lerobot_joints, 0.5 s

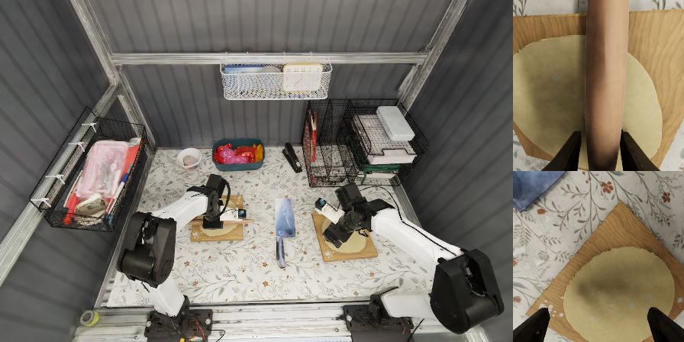R joints 17 77 49 -45 0 -28, 262 -219 84, 27 9 -96, 70 -70 13, 88. L joints -18 98 62 -42 -5 73, 327 214 43, 20 0 -98, -98 0 -20, 35. Camera -117 65 882, 63 -1 -77, -2 -100 -1
{"right_j1.pos": 17.1, "right_j2.pos": 76.9, "right_j3.pos": 49.0, "right_j4.pos": -44.7, "right_j5.pos": 0.0, "right_j6.pos": -28.5, "right_grip.pos": 100, "left_j1.pos": -18.0, "left_j2.pos": 98.1, "left_j3.pos": 61.8, "left_j4.pos": -41.9, "left_j5.pos": -4.9, "left_j6.pos": 73.4, "left_grip.pos": 40}

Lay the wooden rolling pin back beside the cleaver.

{"right_j1.pos": 17.1, "right_j2.pos": 76.9, "right_j3.pos": 49.0, "right_j4.pos": -44.7, "right_j5.pos": 0.0, "right_j6.pos": -28.5, "right_grip.pos": 100, "left_j1.pos": -17.8, "left_j2.pos": 99.2, "left_j3.pos": 63.5, "left_j4.pos": -44.2, "left_j5.pos": -4.7, "left_j6.pos": 73.3, "left_grip.pos": 38}
